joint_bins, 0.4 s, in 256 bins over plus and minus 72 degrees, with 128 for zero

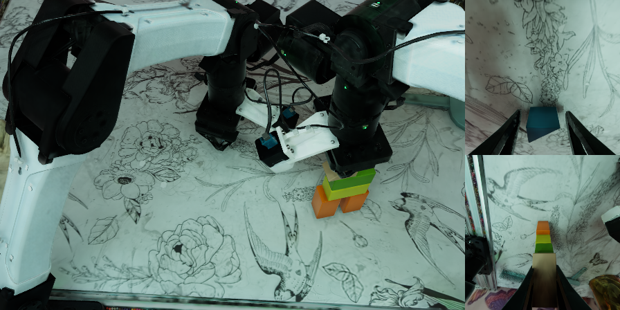R joints 45 93 79 -78 4 -60, 204 -116 141, 2 -7 -100, 97 26 0, 29. L joints -38 128 98 -61 0 70, 333 48 22, 0 0 -100, -96 30 0, 66. Camera -133 16 689, 53 3 -85, 5 -100 0

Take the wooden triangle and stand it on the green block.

128 129 129 127 128 128 173 128 128 128 128 128 128 78
